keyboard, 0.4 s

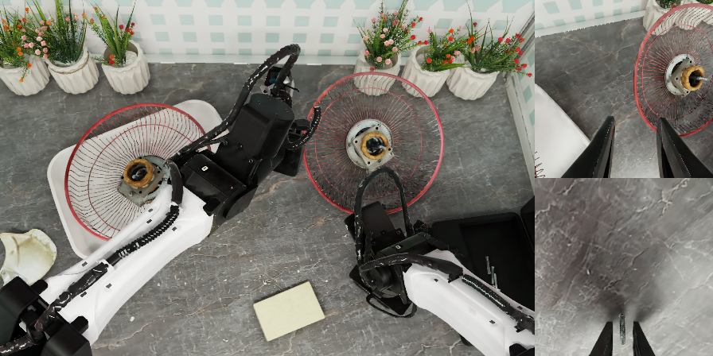R 216 850 199, 12 99 13, 78 -1 -63, 17. L 44 666 405, 36 60 72, 92 -12 -37, 33. Camera 867, 2 90 43, 100 -2 0

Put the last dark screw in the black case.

R> a1 s1
